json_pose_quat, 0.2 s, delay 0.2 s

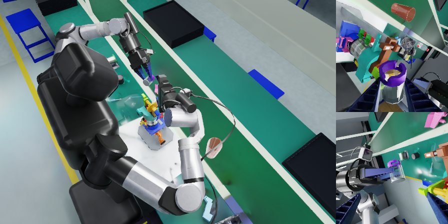R 329 10 451, 22 88 -43, -26 -38 -89, 102. L 342 114 396, 7 -74 -66, 48 -56 68, 37. Camera 26 -536 1228, 29 45 -84, 83 -55 0
{"right": {"position": [0.329, 0.010, 0.451], "rotation": [0.532, -0.829, 0.169, -0.022], "gripper": 0.102}, "left": {"position": [0.342, 0.114, 0.396], "rotation": [0.404, 0.880, 0.240, -0.068], "gripper": 0.037}}

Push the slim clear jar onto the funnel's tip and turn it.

{"right": {"position": [0.346, -0.037, 0.435], "rotation": [0.512, -0.837, 0.194, -0.011], "gripper": 0.103}, "left": {"position": [0.355, 0.130, 0.356], "rotation": [0.400, 0.888, 0.225, 0.005], "gripper": 0.022}}
